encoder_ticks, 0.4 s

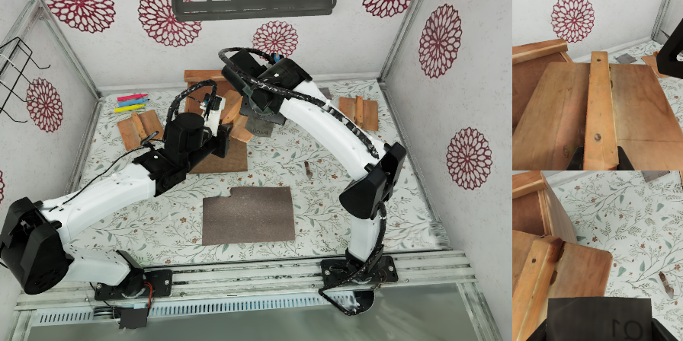R joints 43 107 121 -80 27 57, 349 -73 296, 61 -7 -79, -28 -95 -14, 63. L joints -43 78 54 2 -12 -5, 335 32 255, 80 -48 -35, -51 -86 0, 19. Camera -186 -29 861, 53 -2 -85, -6 -100 -2
2538,3260,3424,1141,2352,2692,63,1556,2934,2667,2066,1909,1990,19

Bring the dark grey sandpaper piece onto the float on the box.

2559,3338,3520,1078,2367,2731,57,1556,2934,2667,2066,1909,1990,0
